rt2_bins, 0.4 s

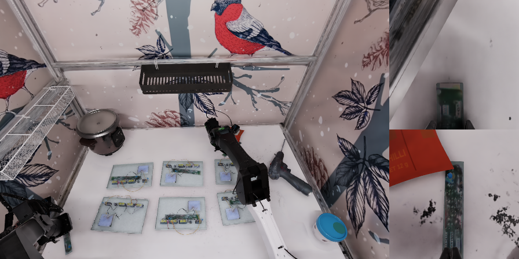R 577 -201 36, 42 -43 -80, -72 -70 0, 0. L 205 488 15, 35 20 -92, 50 -86 0, 21. Camera -48 -31 807, 70 0 -71, 0 -100 -1

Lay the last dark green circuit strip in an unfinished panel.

0 128 128 129 129 129 128 254 128 128 128 128 128 128 254
